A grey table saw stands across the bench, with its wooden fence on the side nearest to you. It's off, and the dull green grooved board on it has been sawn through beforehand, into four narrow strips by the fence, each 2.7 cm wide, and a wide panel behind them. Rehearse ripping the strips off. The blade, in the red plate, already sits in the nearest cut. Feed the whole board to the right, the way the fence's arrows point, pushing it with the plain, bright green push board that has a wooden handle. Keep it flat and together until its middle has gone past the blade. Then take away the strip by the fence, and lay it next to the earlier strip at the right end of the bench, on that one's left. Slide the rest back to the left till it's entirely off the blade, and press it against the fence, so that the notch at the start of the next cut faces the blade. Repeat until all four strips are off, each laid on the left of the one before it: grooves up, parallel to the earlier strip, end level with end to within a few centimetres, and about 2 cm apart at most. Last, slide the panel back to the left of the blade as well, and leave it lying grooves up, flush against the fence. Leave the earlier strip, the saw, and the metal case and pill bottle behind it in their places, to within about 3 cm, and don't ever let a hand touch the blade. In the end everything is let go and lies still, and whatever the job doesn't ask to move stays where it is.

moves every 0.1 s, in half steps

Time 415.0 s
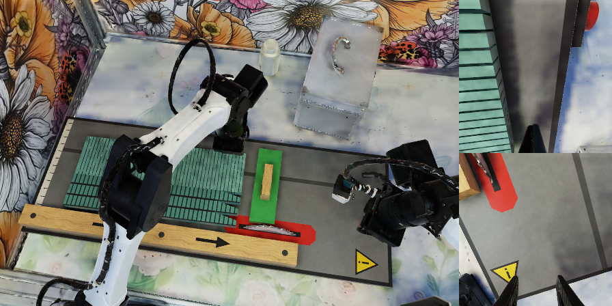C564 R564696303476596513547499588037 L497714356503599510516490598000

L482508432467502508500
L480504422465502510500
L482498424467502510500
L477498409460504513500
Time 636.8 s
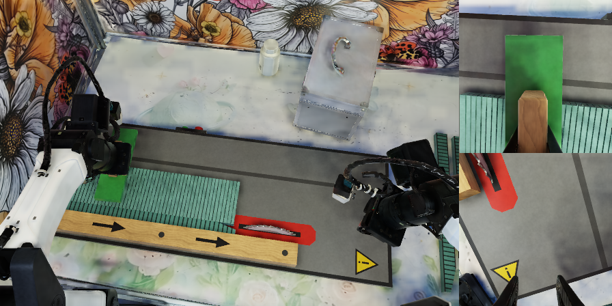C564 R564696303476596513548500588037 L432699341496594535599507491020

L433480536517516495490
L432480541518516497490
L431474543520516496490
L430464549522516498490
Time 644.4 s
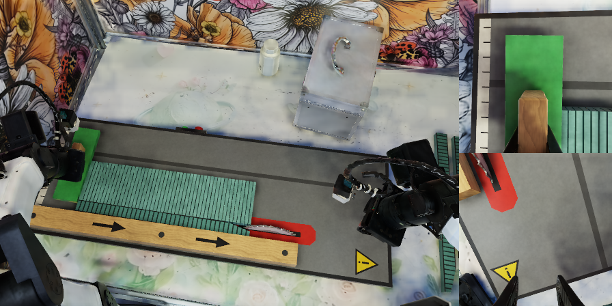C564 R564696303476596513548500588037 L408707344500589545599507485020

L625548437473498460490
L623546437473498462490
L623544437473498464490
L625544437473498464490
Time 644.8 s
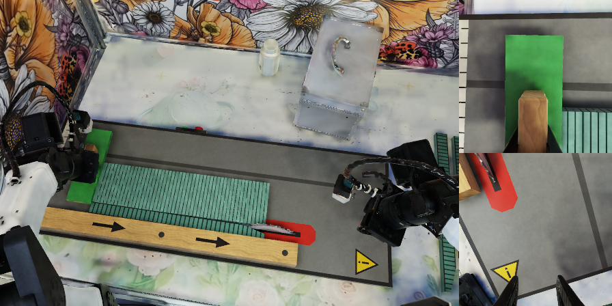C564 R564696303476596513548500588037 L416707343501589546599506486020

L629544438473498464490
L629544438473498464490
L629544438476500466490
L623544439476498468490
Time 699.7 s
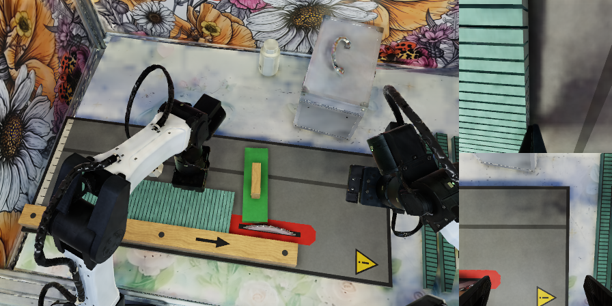C564 R567681316506591541599500485091 L476714330501599489515511598000

L471482408459502511500
L470482404457502512500
L470480400455502512500
L470480400455502512500
L470480400455502512500
L476486423465502508500
L482492444475502507500
L482492446475502507500
L487494462482502503500
L491498475488502502500
L495500485492502501500
L495498485492502501500
L497500492496502501500
L500500498500502500500
L501500504502502500500
L502500510504502499500
L503500516508502499500
L506500521510502498500
L507500525512502498500
L506498523510502498500
L506498521510502498500
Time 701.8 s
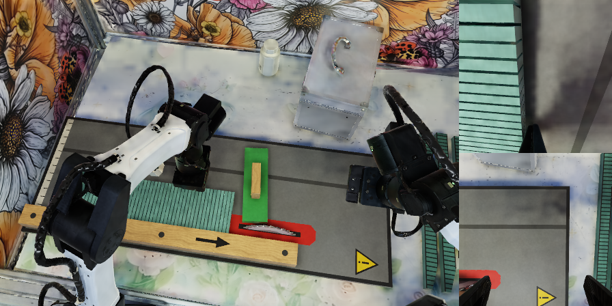C564 R567681316506591541599500485091 L477714331502599490515510598000

L503498518508502499500
L503498518508502499500
L503498516508502499500
L503498516506504501500
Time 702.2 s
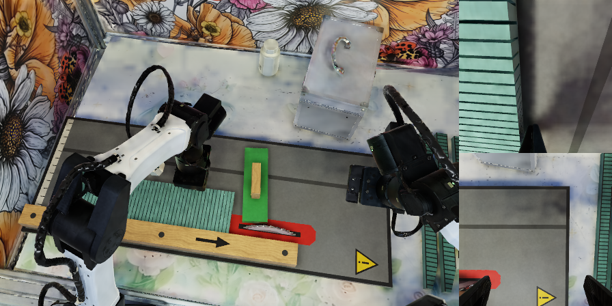C564 R567681316506591541599500485091 L477714332503600491515508599000

L502498514506502501500
L500498510
L502496510
L501496508
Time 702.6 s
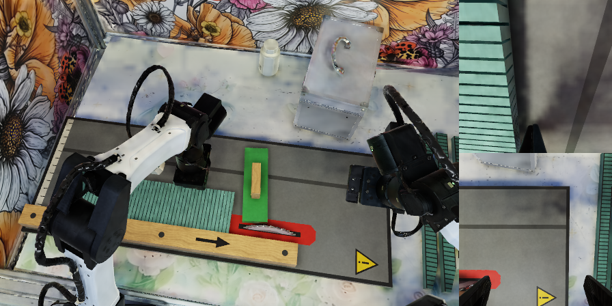C564 R567681316506591541599500485091 L477714333502600493515507599000

L501496504
L501496504
L503496504
L503496504
L503496504
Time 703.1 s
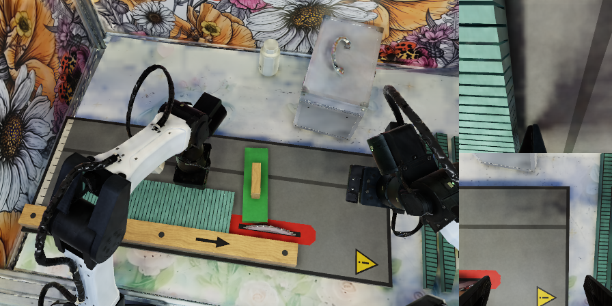C564 R567681316506591541599500485091 L477714333502600493515506599000

hold
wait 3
L495476497502502502500
L491450494507502503500
L481422495513512506540
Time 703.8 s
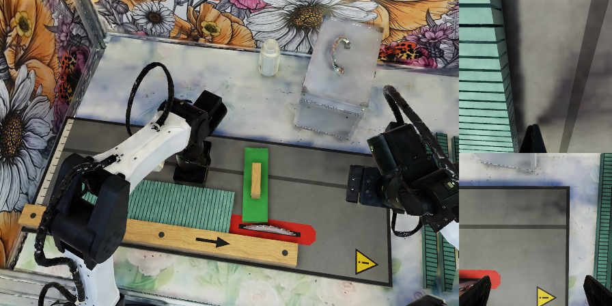C564 R567681316506591541599500485091 L477712334501600495516505599007

L473398497517522505540
L461400499518536507540
L453416498514544510540
L446444491506550513540
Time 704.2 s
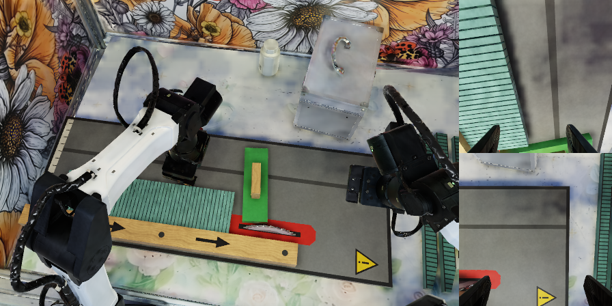C564 R567681316506591541599500485091 L474699335499600504532496595073

L444458492502552514528
L444460496502552514512
L449454497506554511505
L451450501508554511500
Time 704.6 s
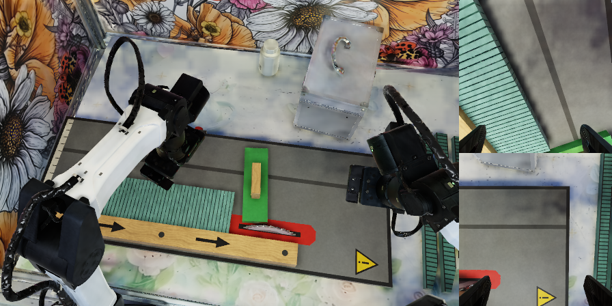C564 R567681316506591541599500485091 L467695335494600505554499584092

L452450503510554510500
L454452504510554510500
L454454504510554510500
L462462503508544509500
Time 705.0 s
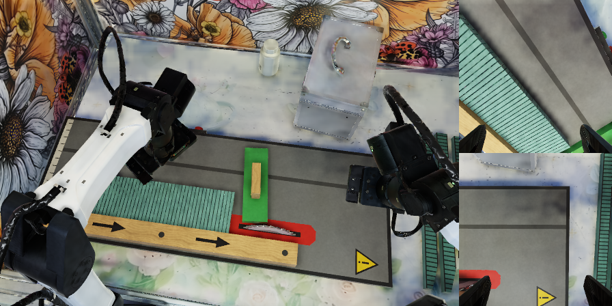C564 R567681316506591541599500485091 L461690336492599510573500568092

L470468501505536507500
L480476500505522505500
L488480500505514503500
L492482499506506501500
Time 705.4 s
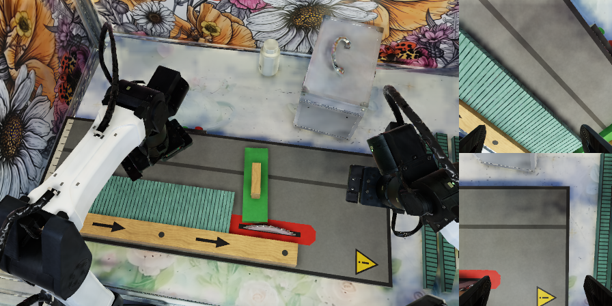C564 R567681316506591541599500485091 L458689336490599510581502559092

L492482501506502499500
L492482501508500499500
L492482501508500499500
L494484501506500499500
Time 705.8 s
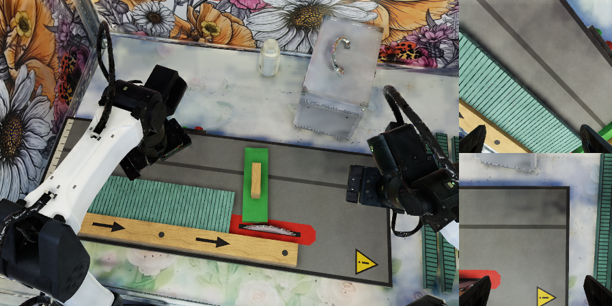C564 R567681316506591541599500485091 L458688336491599512581501558092

L496490501
hold
hold
hold
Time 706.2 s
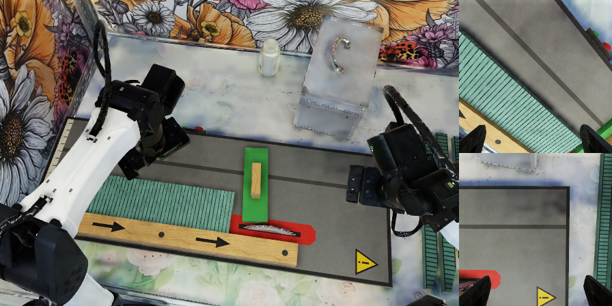C564 R567681316506591541599500485091 L458687336491599513581500558092

hold
hold
hold
hold
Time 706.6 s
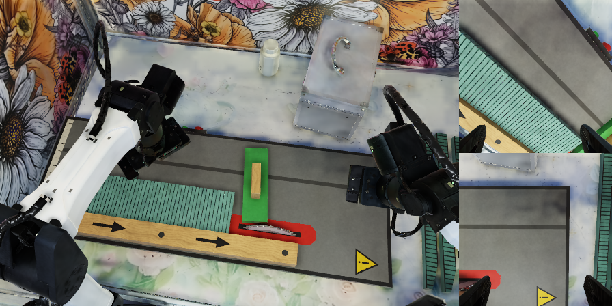C564 R567681316506591541599500485091 L457687336491599513581500558092

hold
hold
hold
hold
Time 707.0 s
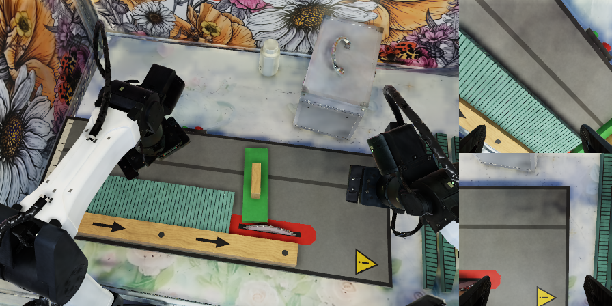C564 R567681316506591541599500485091 L458687336491599513581500558092

hold
hold
hold
hold
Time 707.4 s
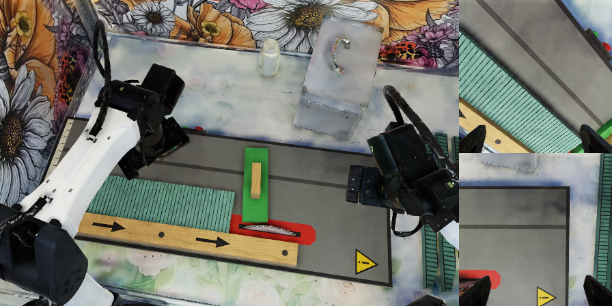C564 R567681316506591541599500485091 L458687336491599513581500558092

done
